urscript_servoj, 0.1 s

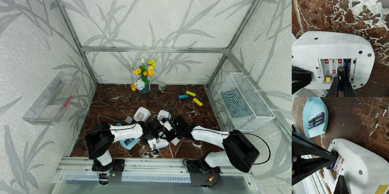R joints 38 80 32 -10 -35 16, 170 -46 63, -1 71 -70, 54 -58 -61, 0. L joints -58 93 54 -31 2 103, 165 10 49, 12 -30 -95, -27 91 -32, 10. Camera -131 60 892, 62 1 -78, 1 -100 0
servoj([0.6654, 1.3964, 0.5639, -0.1775, -0.6082, 0.2760]) # right
rq_move(255) # right
servoj([-1.0206, 1.6213, 0.9357, -0.5495, 0.0263, 1.7954]) # left
rq_move(230) # left

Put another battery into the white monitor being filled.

servoj([0.6657, 1.4057, 0.5549, -0.2123, -0.5659, 0.2827]) # right
servoj([-1.0217, 1.6217, 0.9304, -0.5342, 0.0615, 1.8003]) # left
rq_move(240) # left
